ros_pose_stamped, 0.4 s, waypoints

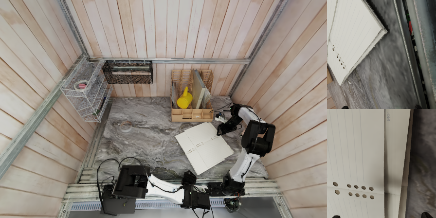R 332 -363 65, -8 24 -97, 37 -89 -25, 75. L 58 -85 57, 67 -26 -69, -64 27 -72, 58. Camera -113 68 884, 63 -2 -77, -2 -100 1
right_pose: {position: {x: 0.3318, y: -0.3635, z: 0.0650}, orientation: {x: -0.972, y: -0.194, z: 0.015, w: 0.128}}
right_gripper: {position: 0.0754}
left_pose: {position: {x: 0.0583, y: -0.0852, z: 0.0567}, orientation: {x: -0.510, y: 0.765, z: -0.320, w: 0.226}}
left_gripper: {position: 0.0581}

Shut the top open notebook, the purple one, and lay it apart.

right_pose: {position: {x: 0.3217, y: -0.3586, z: 0.0708}, orientation: {x: -0.968, y: -0.204, z: 0.037, w: 0.140}}
right_gripper: {position: 0.0743}
left_pose: {position: {x: 0.0638, y: -0.0846, z: 0.0656}, orientation: {x: -0.520, y: 0.753, z: -0.327, w: 0.236}}
left_gripper: {position: 0.0577}
